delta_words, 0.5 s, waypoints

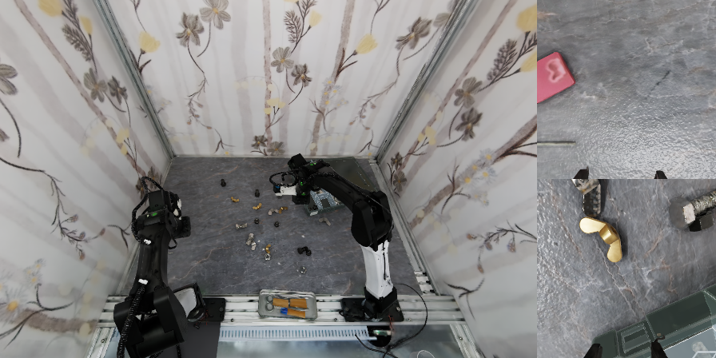R 139 788 534, -9 98 18, 10 -17 98, 26. L -308 747 366, -6 93 37, 98 -1 18, 40. Camera 884, 1 77 63, 100 -2 0

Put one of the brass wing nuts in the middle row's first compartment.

R left 52 down 19 near 3 tipaway 5 ccw 40 tipright 6 close 1 L right 0 open 1
